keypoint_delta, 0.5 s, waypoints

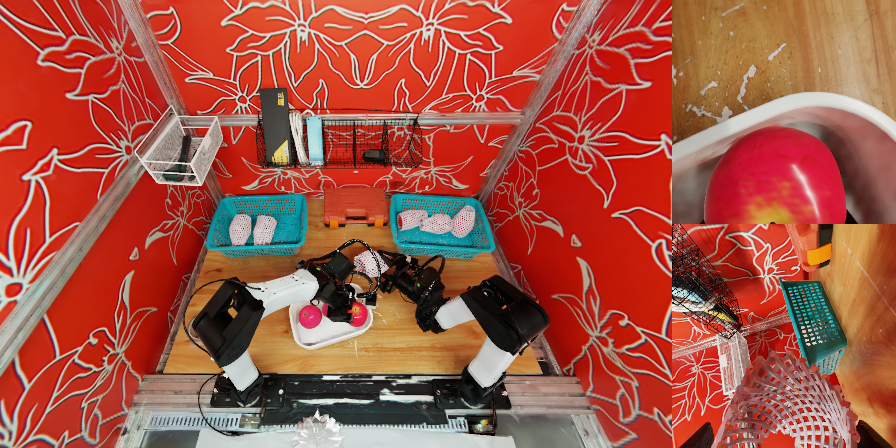R 129 747 468, -68 7 73, -17 95 -25, 77. L 43 825 334, 47 88 -6, -14 0 -99, 57. Camera 875, -1 77 64, 100 1 0

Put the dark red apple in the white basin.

R501500501497505497499495499 L500500499501500502499500494
